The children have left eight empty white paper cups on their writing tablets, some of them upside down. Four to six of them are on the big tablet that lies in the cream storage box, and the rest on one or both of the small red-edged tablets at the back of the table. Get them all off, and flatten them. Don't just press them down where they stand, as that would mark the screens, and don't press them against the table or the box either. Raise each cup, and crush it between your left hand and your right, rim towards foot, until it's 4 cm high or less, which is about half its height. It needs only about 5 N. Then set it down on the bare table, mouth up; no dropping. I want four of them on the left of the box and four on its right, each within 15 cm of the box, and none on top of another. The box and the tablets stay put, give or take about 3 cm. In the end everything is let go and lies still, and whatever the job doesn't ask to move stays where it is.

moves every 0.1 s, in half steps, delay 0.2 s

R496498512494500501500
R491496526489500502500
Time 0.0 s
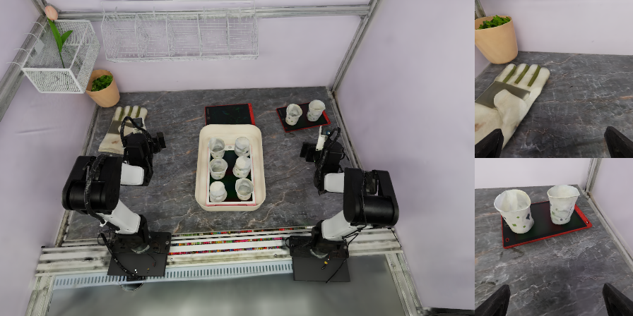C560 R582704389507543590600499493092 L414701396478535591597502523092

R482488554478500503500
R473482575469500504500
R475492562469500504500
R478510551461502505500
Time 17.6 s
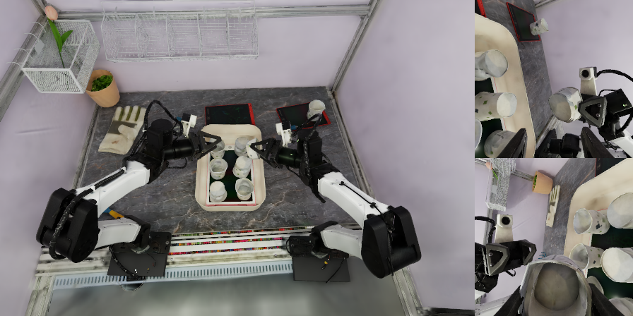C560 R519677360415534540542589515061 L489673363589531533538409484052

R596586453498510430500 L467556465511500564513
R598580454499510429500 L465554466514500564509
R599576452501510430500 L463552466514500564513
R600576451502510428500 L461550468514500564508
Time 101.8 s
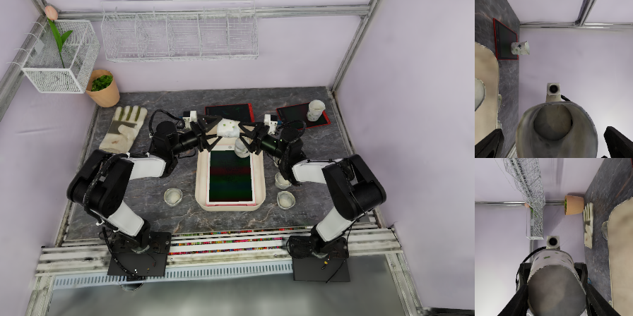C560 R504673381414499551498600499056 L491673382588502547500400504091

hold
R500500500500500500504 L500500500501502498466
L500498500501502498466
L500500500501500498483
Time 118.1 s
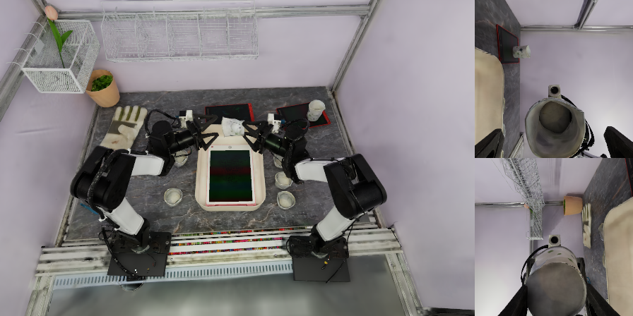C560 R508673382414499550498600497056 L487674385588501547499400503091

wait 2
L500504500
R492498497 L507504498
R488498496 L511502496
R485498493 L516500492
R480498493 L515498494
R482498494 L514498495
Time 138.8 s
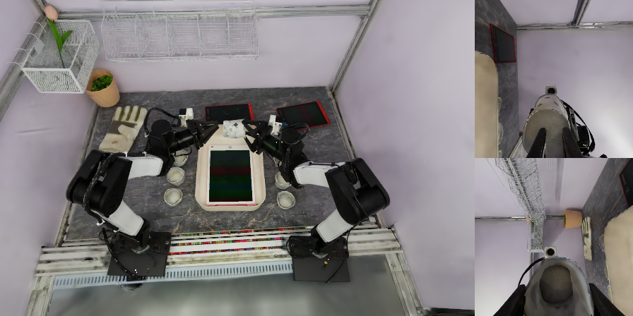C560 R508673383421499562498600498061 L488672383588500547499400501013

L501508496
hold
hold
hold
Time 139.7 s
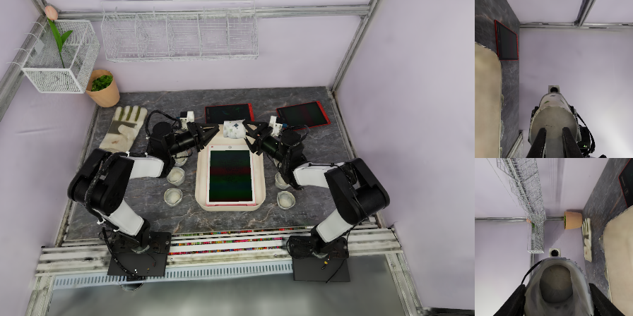C560 R507673382421499562497600498061 L489674382589501545499400504013

R479498494 L523500490
R476498489 L528500483
R469498484500494500500 L533500477502506501500
R465498481501490498500 L536500472502510501500
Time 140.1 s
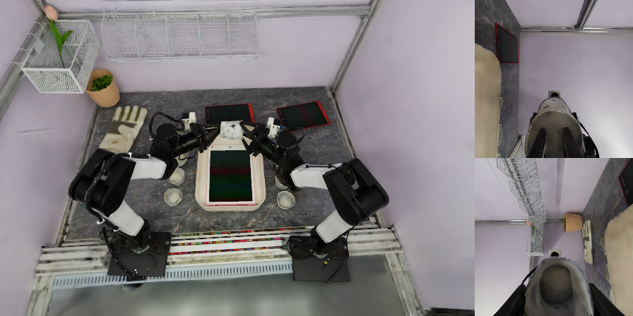C560 R506673382425499566497600499061 L490674383586501551499400504013

R461498478501488498500 L539500469502512501500
R465498481501486498500 L535500471502514501500
R466498482501486498500 L529500472502514501500
R469498481501486498500 L528500473502514501500
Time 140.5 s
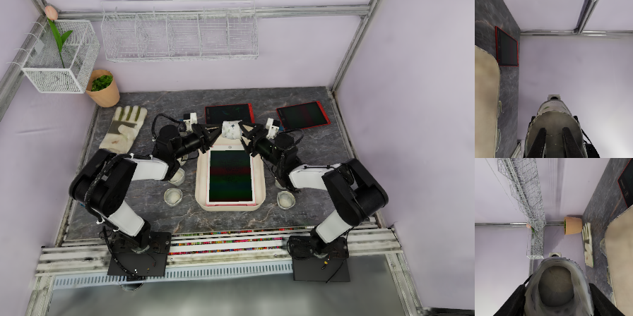C560 R505673382426499568497600499061 L492674383585501553499400504013

R469498481501486498500 L525500474502516501500
R471498483501484498500 L525500474502516501500
R471498483501484498500 L526500472502516501500
R472498484501484498500 L524500475500514500500
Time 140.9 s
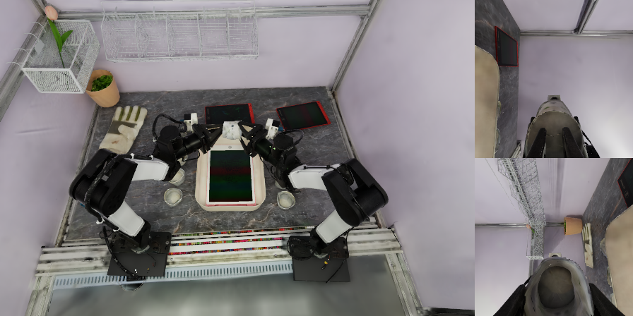C560 R505673382427499568497600499061 L492674383585501553499400504013

R475498486501486498500 L519500479502512501500
R483496489501490498500 L511500486502510501500
R491496496500494500500 L506500492502506501500
R497498498
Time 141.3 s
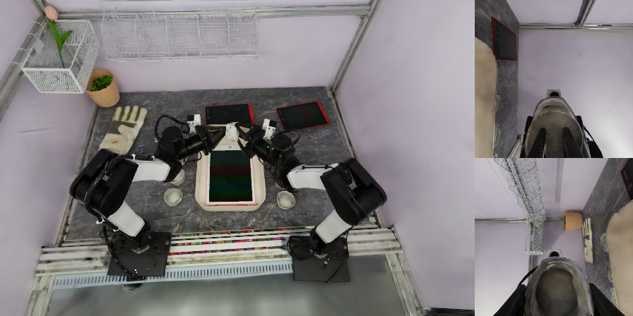C560 R501673380423499564498600499061 L495674380588501548499400504013

R498498499
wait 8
R513498500 L497500500500502500509
R527498501500498497500 L494500501500502500509
R552506504500498490500 L477498500500502500540
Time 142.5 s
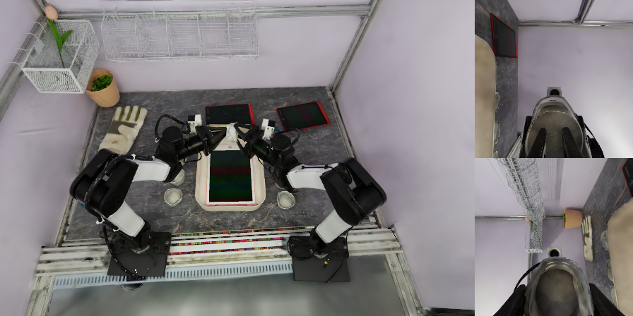C560 R501673380423499563498600499061 L495674380588501548499400504017

R573514510500500480500 L458496503502500501540
R586534523497504465500 L430490509503496500540
R592554535495510454500 L404484520504488498534
R590556541496512446500 L407484527504484498522
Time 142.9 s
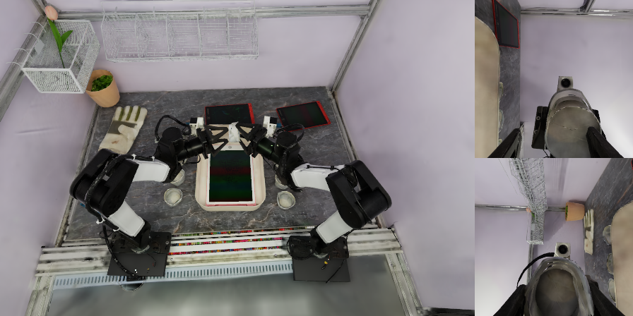C560 R505672379417502556504600502061 L494676376592503540500400506070

R584548544501512443500 L425486523504484498507
R584546544502512441500 L450488520503486500500
R588550542503512440500 L461488521503484500500
R592554540502512438500 L466486525504482498500
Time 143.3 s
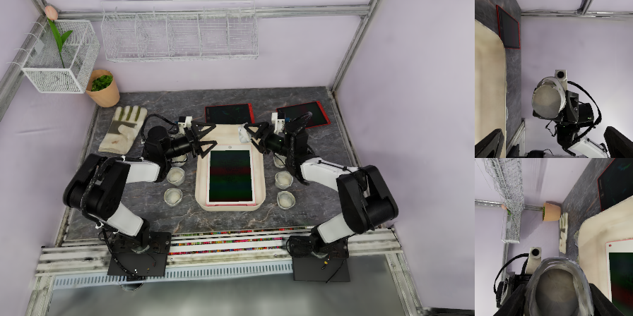C560 R514678384419523554531595504061 L485675376592502539500400505091

R596556538502514438500 L467490527503480500500
R598558540501514436500 L466490532503478500500
R598564540500514434500 L465490533503476500500
R604570542498516433500 L471492528503478500500
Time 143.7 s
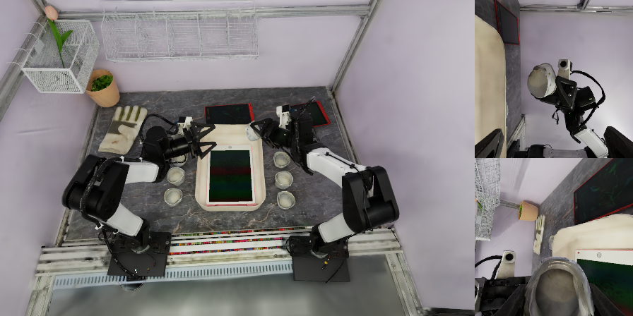C560 R520680387424538553550586510061 L485675375593501538499400505091

R607572541498516430500 L481496521500484500500
R611572539498518430500 L489498514500488500500
R611566539501518430500 L494500511500494500500
R615564537501518430500 L496500505
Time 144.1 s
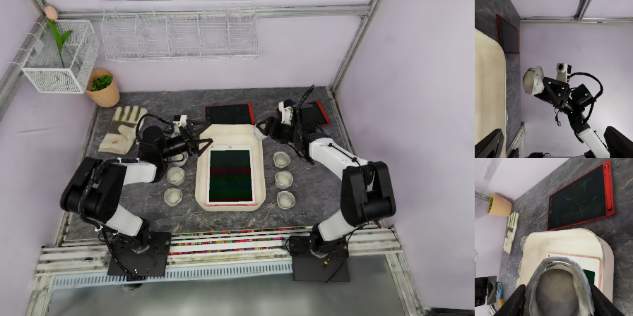C560 R527686393435555553571570514061 L482674378590501544499400503091

R618562537501518430500
R619560538501518430500
R619560535502518428500
R607572531502518428500
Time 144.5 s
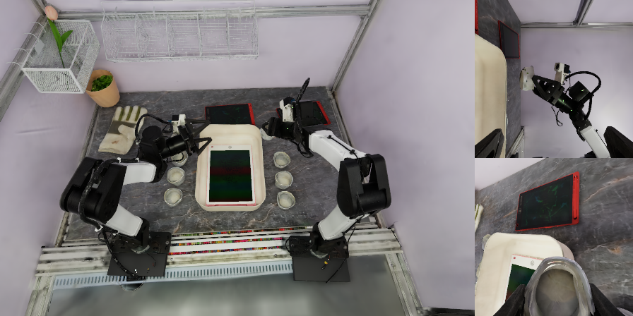C560 R535693397451568554586548517061 L481674379589501546499400503091

R597584524502518428500
R582586517501518440500
R567576514502518451500
R558564509505518464500
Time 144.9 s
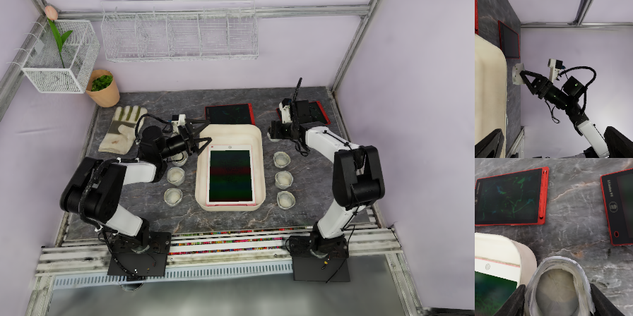C560 R542704401470579554596523519061 L481674379589501546499400503091

R558556506504520468500
R559550505503520472500
R558536506504520478500
R558532504503520480500
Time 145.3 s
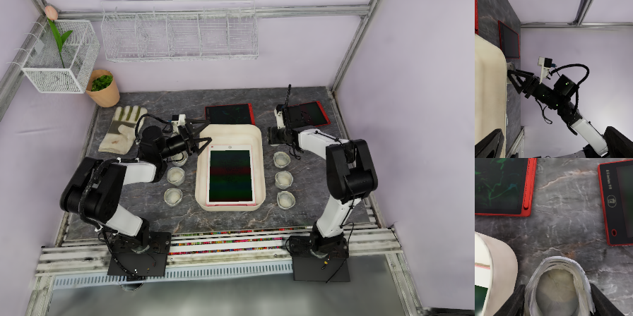C560 R541711401477581555597513521061 L481674379589501546499400503091

R557532501503520482500
R556536500501520483500
R555540497499520484500
R554538498499520484500
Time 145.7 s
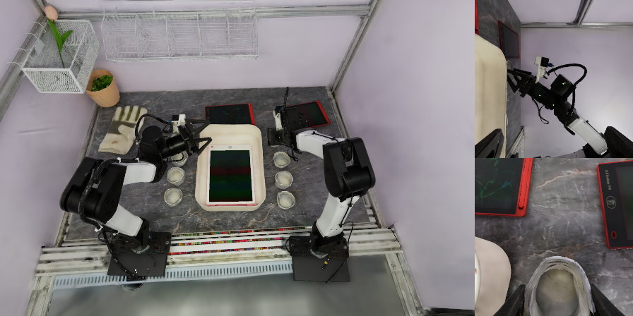C560 R542714402479580556597510521061 L481674379589501546499400503091

R554532498499520484500
R554526498499520484500
R555520497501520486500
R555520497501520486500
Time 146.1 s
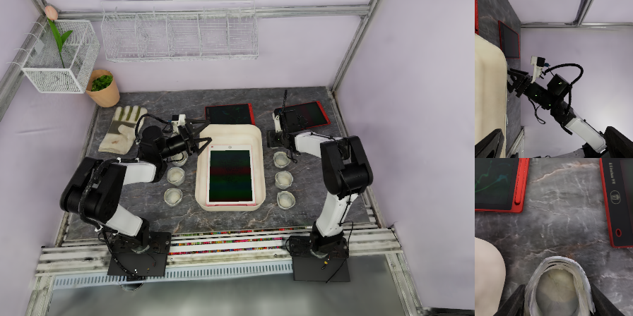C560 R541716402480580556597510521061 L481674379589501546499400503091

R556520495498520486500
R551514499500518487500
R539506502500516490500
R532504501500512493500
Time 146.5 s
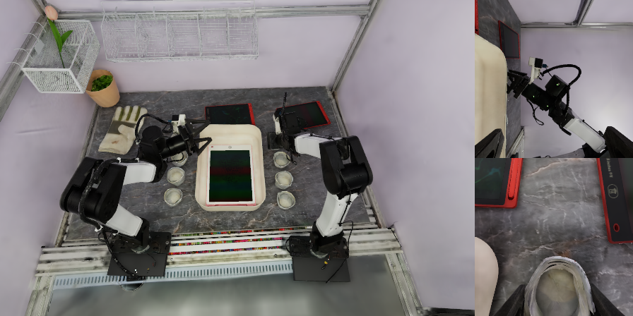C560 R543718401483581556598507519061 L481674379589501546499400503091

R519502502501508496500
R510500500
hold
hold
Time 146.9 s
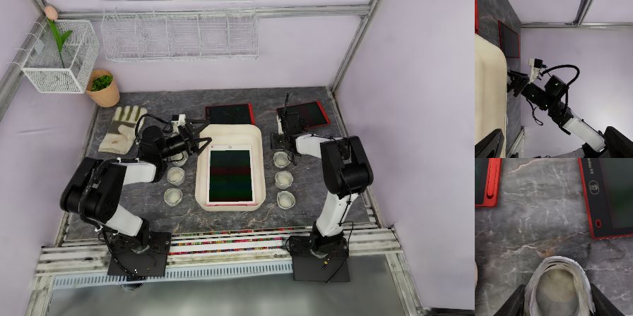C560 R547719401490581557599503514061 L481674379589501546499400503091

hold
hold
R497498500500500500523
R497498500500500500523
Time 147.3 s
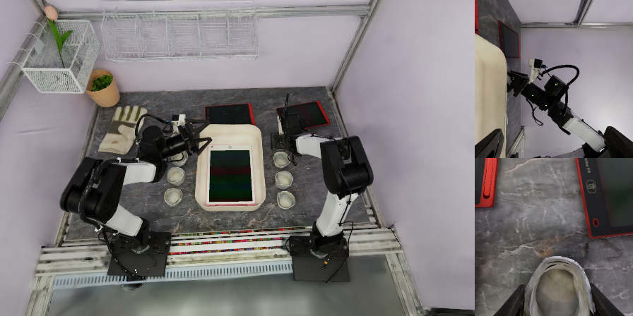C560 R548719401490581557599503514061 L481674379589501546499400503091

R497498500500500500514
hold
hold
hold
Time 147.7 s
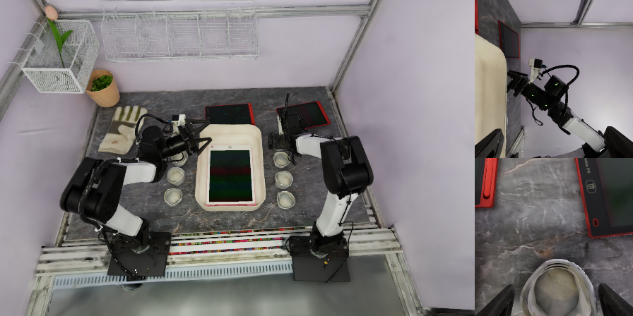C560 R548719401490581557599503514084 L481674379589501546499400503091

R500472487
R502444474
R505418461
R507402455
R506438462
R503478470493500500500
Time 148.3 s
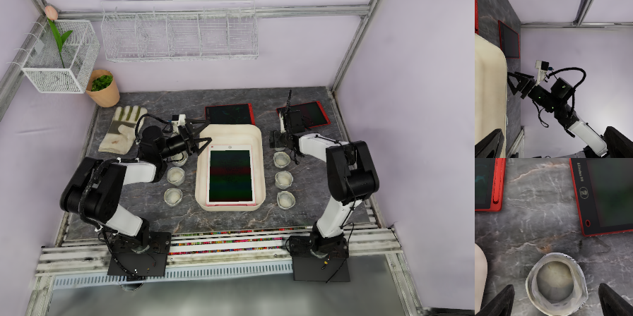C560 R549708399490579560599503513084 L481674379589501546499400503091

R500504480491498498500
R498506486493498500500
R497502490
R496500492
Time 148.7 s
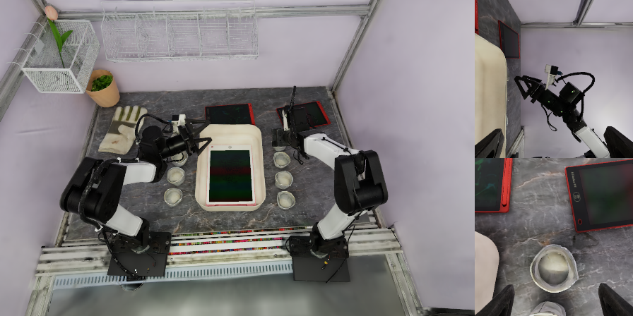C560 R549705396490580559599503512084 L481674379589501546499400503091

R496498495
R495496496
R496494499
R496494502
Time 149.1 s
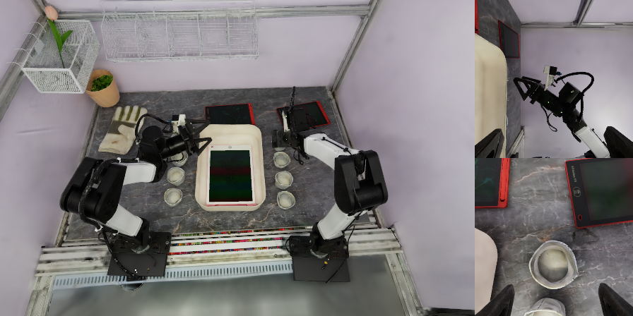C560 R550706395490582557599503512084 L481674379589501546499400503091

R496492502
R496492502
R498492503
R498494503
R500496503
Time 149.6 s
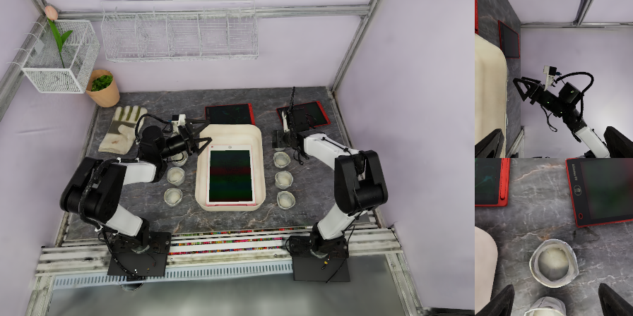C560 R549706395490582557599503513084 L481674379589501546499400503091

R500496503
R500496503
R500496503
hold
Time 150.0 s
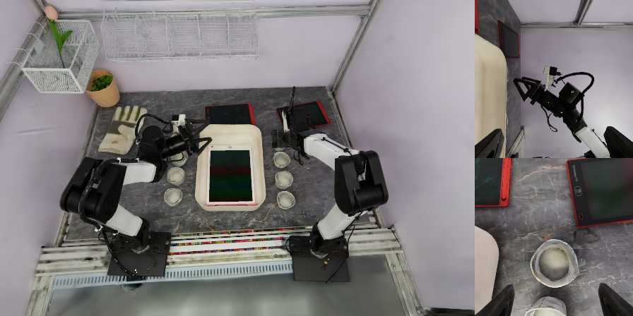C560 R549705395490582557599503513084 L481674379589501546499400503091

hold
hold
hold
hold
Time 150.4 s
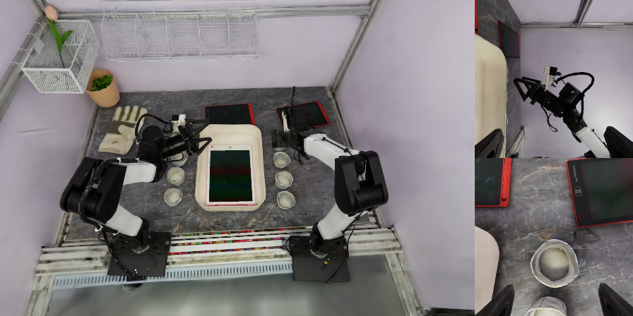C560 R549705395490582557599503513084 L481674379589501546499400503091

hold
hold
hold
hold
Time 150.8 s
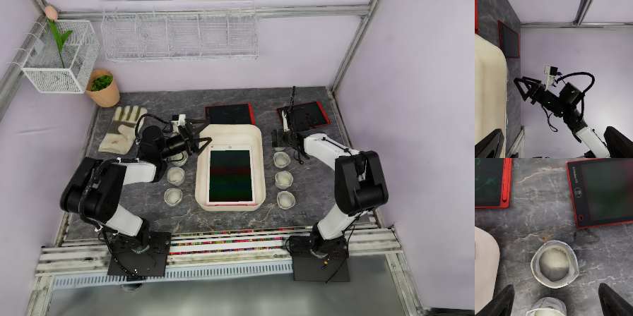C560 R549705395490581557599503513084 L481674379589501546499400503091

done
